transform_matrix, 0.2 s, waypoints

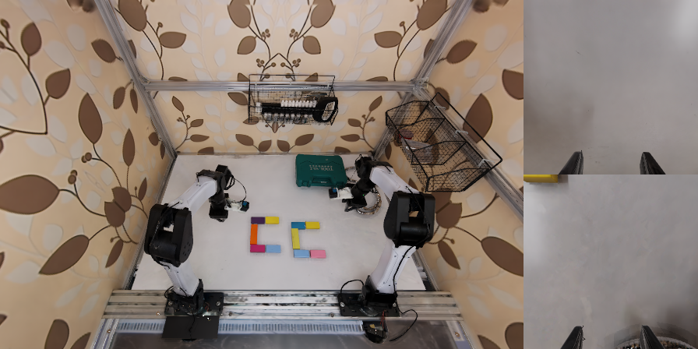R 369 -299 72, 0 20 -98, 100 -1 0, 40. L 311 235 88, 0 1 -100, -100 -1 0, 42. Camera -127 59 889, 63 1 -77, 1 -100 -1
right matrix: 0.007 1.000 0.000 0.369 0.979 -0.006 0.203 -0.299 0.203 -0.002 -0.979 0.072; gripper: 0.040
left matrix: 0.006 -1.000 -0.001 0.311 -1.000 -0.006 0.012 0.235 -0.012 0.001 -1.000 0.088; gripper: 0.042

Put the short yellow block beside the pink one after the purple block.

right matrix: 0.006 1.000 -0.001 0.369 0.979 -0.006 0.203 -0.299 0.203 -0.003 -0.979 0.072
left matrix: -0.011 -1.000 -0.001 0.313 -1.000 0.011 0.004 0.244 -0.004 0.002 -1.000 0.080
